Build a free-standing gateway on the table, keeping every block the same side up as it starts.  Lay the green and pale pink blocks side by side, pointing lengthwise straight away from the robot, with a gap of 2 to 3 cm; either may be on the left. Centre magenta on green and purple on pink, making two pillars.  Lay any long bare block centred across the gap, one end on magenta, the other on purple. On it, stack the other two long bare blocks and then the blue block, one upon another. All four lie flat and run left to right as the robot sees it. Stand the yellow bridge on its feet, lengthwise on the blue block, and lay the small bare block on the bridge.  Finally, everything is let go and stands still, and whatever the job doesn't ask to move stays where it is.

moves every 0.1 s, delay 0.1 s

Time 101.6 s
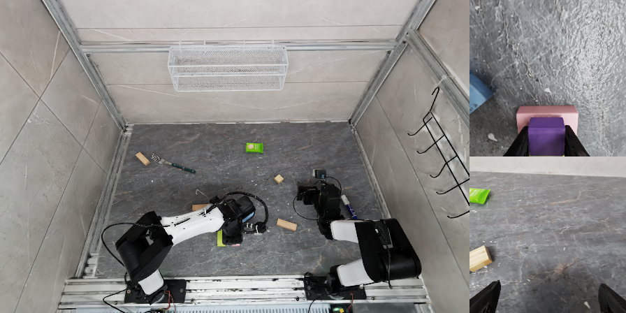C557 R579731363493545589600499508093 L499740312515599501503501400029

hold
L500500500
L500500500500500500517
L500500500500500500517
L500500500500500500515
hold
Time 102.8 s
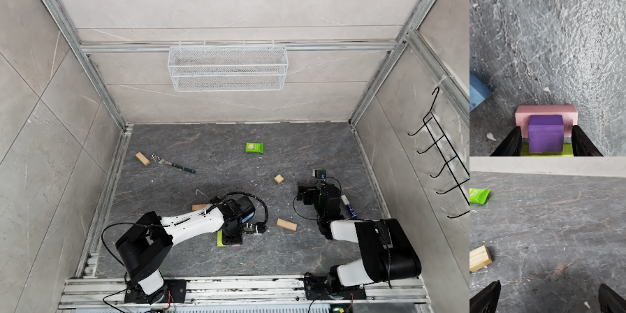C557 R579731363493545589600499508093 L498740311514599500503500400045

L492458524501498499500
L480461546501496499500
L467479562500495500500
L462494564499497502500
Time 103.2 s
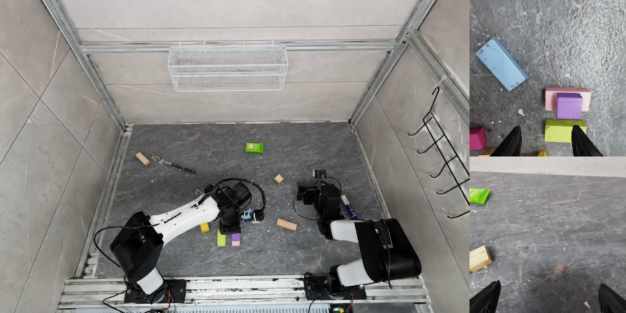C557 R579731363493545589600499508093 L495729321517599504508502400045

L467511557498500503505
L472519552497501502505
L482522539498502501500
L490523530
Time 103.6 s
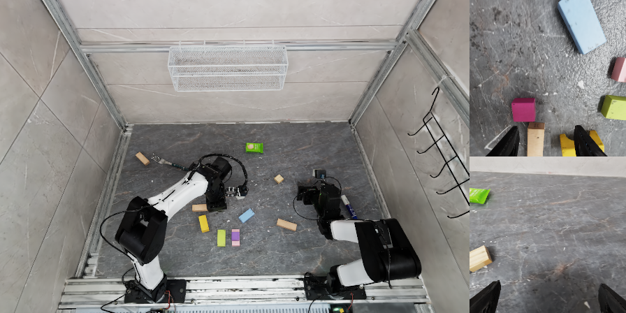C557 R579731363493545589600499508093 L482732341514599503516501401049

L499519517500503499500
L505513511501503498500
L507506506501502498500
L505504504
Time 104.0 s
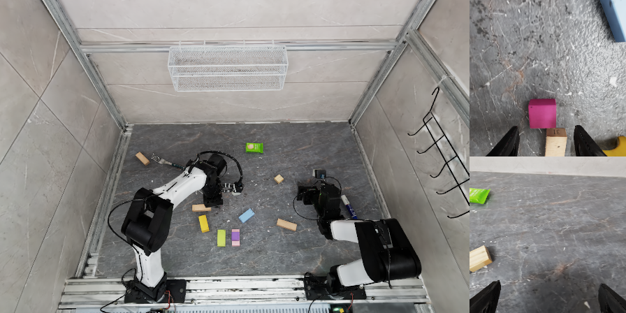C557 R579731363493545589600499508093 L480737346514599503514501401049

L503505501
L503505500
L502505500
L502505499
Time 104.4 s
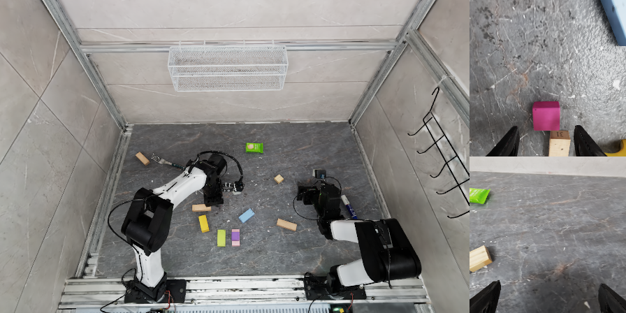C557 R579731363493545589600499508093 L480737347515599504514502401049

L502504499
L502502500
hold
L502499501
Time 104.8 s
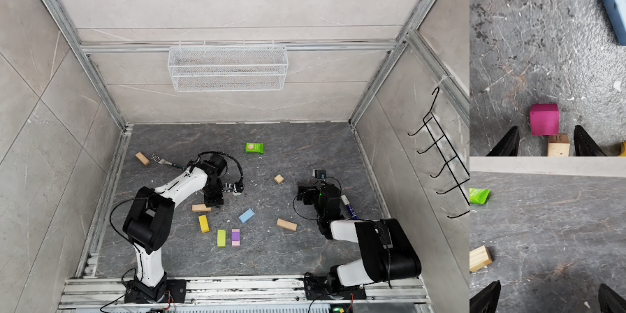C557 R579731363493545589600499508093 L480739346514599502514500401049

L501498501
L501498502
L501498502
L501498501
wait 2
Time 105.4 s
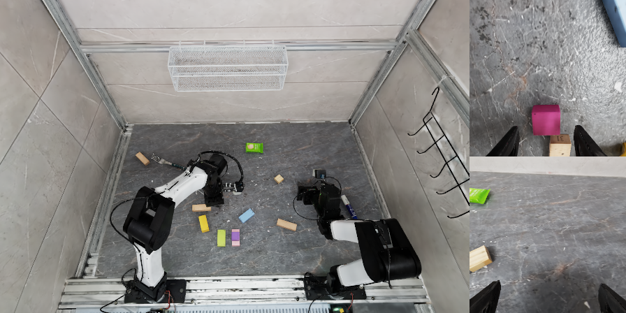C557 R579731363493545589600499508093 L481738347515599503514501401049

hold
L499508500
L498517501
L498520500
L498522498
L497516497
L498510498
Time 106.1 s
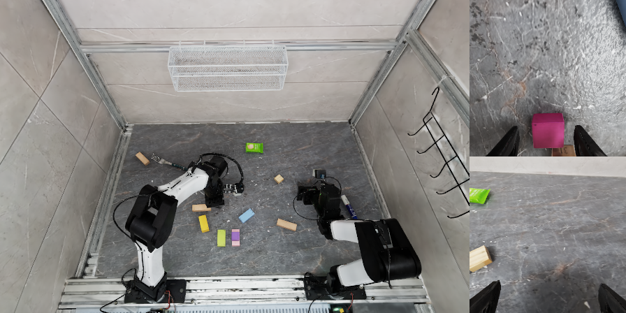C557 R579731363493545589600499508093 L481742347515599503513501401049

L498507497
L497507496
L496507496
L496507495
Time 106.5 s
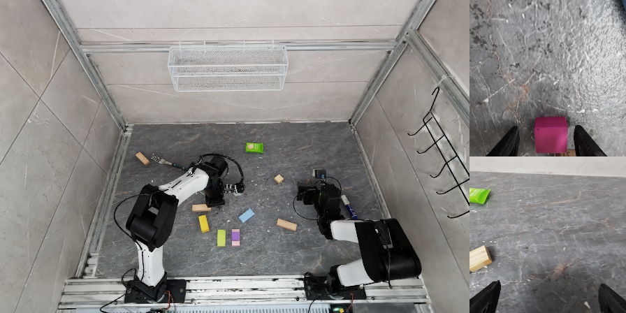C557 R579731363493545589600499508093 L481743348515599503513501401049

L497505496
L498503498
hold
hold
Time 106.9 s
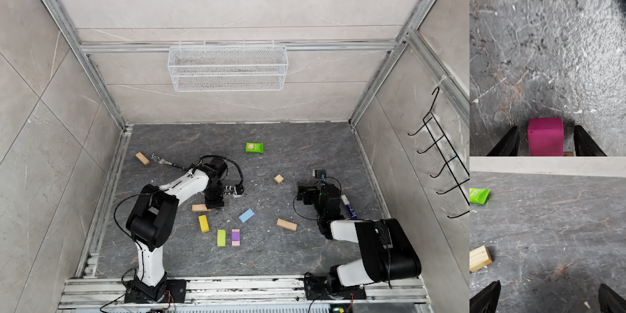C557 R579731363493545589600499508093 L481744347515599502513500401049

hold
hold
L499500500500499500460
L499500500500499500460
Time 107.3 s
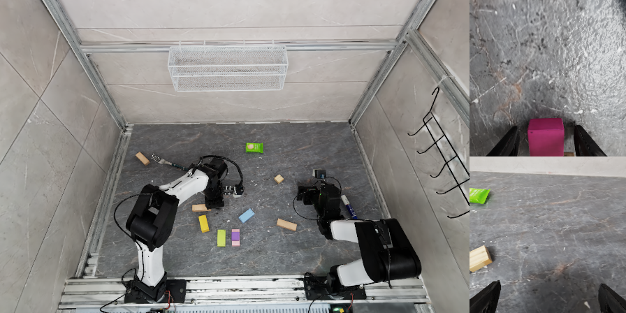C557 R579731363493545589600499508093 L481744347515599503513501401040

L500500500500499500477
L500500500500499500480
L500500500500499500480
L500500500500499500480
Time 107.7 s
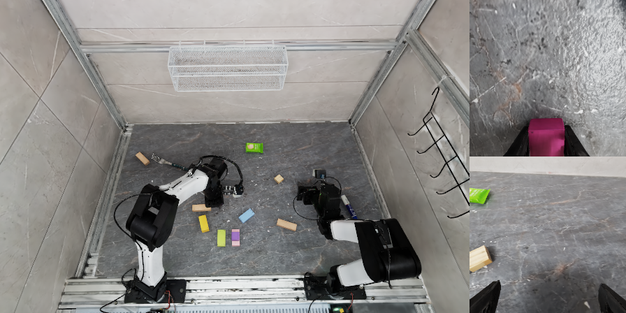C557 R579731363493545589600499508093 L481745347515599502513500401029

L500495500
L500491500
L500475500
L500459500
L503452480501501500490
L507449461502503499490
L509461438502505499490
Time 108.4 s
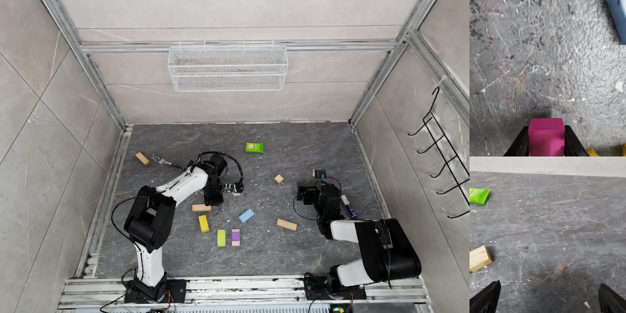C557 R579731363493545589600499508093 L480738345514599502514500401029

L511478424500507500490
L509495425499506501490
L508502434500504501490
L507505455
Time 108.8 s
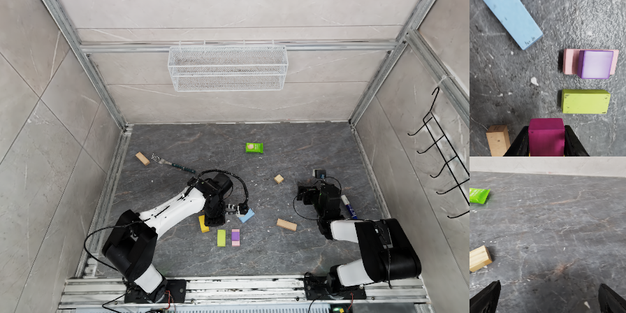C557 R579731363493545589600499508093 L484732324515599499505499400029

L507507474504500499490
L506507492505498498490
L505506501505498498490
L505501505505498498490
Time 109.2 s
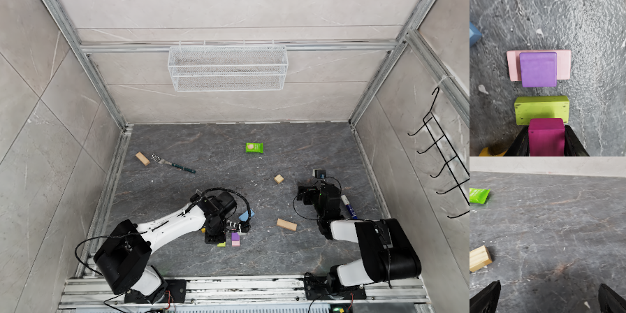C557 R579731363493545589600499508093 L484736310513599497502496400029

L506498506505499498490
L505496505504500499490
L503496503504500499490
L502496502503500500490
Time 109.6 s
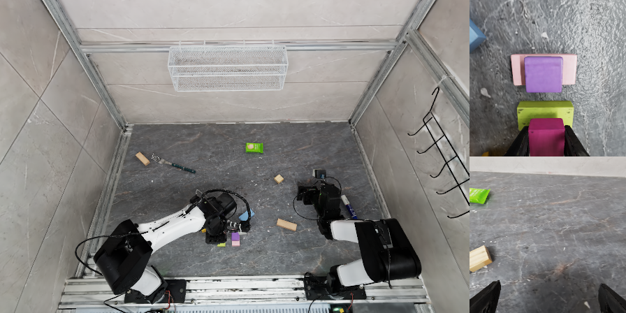C557 R579731363493545589600499508093 L485738311515599499504498400029

L502496502
L502496502
L502496502
L502496502
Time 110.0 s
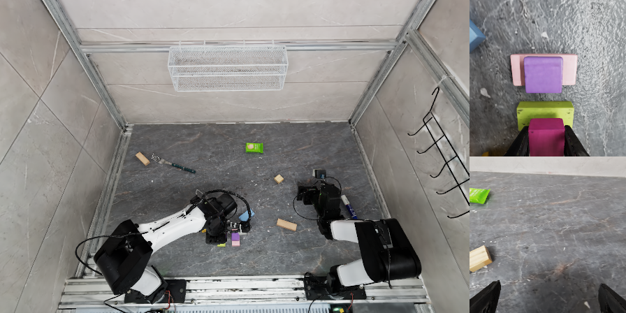C557 R579731363493545589600499508093 L485738311514599499504499400029

L502496502
L502496502
L502497502
L502498501
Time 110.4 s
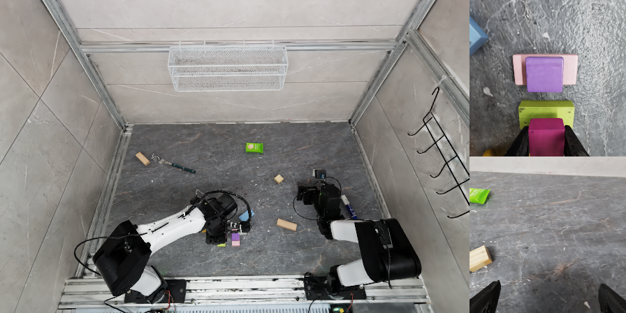C557 R579731363493545589600499508093 L485737311514599501504500400029

L502498501
L502498501
L502498501
L502498501
L501499501
L501499501
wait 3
